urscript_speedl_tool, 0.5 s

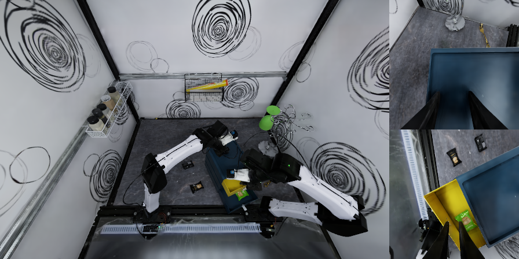R 224 644 228, -25 96 14, 9 -12 99, 19. L 168 658 415, 57 79 22, 36 0 -93, 52. Camera 893, 0 76 65, 100 0 0

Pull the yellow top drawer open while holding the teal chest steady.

speedl(in_tool([-0.008, 0.024, 0.011, 0.20, -0.09, -0.46]), a=5) # right
rq_move(205) # right
speedl(in_tool([0.000, 0.000, 0.000, 0.00, 0.00, 0.00]), a=5) # left
rq_move(109) # left
